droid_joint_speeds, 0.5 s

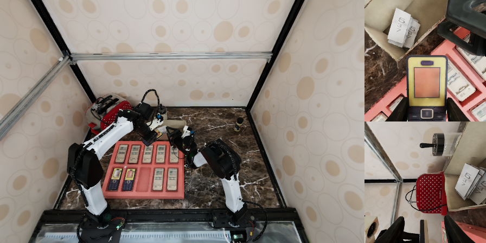R joints 36 119 49 70 -4 90, 422 15 138, 77 64 0, -1 0 -100, 55. L joints -26 107 97 -62 4 16, 370 105 156, 24 -19 -95, -69 -73 -2, 48. Camera -129 -55 885, 64 -1 -77, -1 -100 0

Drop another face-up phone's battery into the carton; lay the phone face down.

[0.08, 0.01, 0.00, 0.02, 0.00, 0.00, 0.41, 0.00, -0.01, -0.02, 0.01, 0.01, -0.01, 0.61]
